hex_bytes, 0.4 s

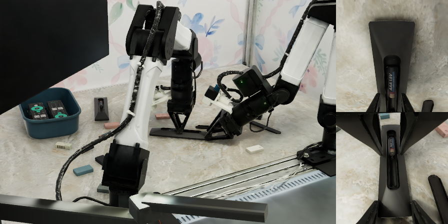R 130 622 1273, -77 62 15, 20 1 98, 43. L 45 605 1286, 1 100 0, 17 0 99, 23. Camera 639, 1 40 92, 100 -1 0

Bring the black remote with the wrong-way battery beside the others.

800800800800800800A367FD8017FD800800800BFE
